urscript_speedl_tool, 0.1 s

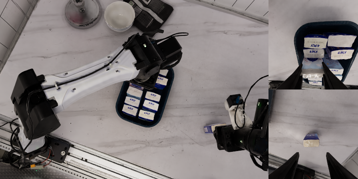R 289 634 5, -2 99 16, 99 0 13, 68. L 16 654 184, -3 100 9, 94 6 -34, 44. Camera 751, 0 98 22, 100 0 0

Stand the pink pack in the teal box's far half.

speedl(in_tool([0.000, 0.000, 0.000, 0.00, 0.00, 0.00]), a=5) # right
rq_move(59) # right
speedl(in_tool([0.000, 0.008, 0.035, -0.02, 0.04, -0.01]), a=5) # left
rq_move(148) # left
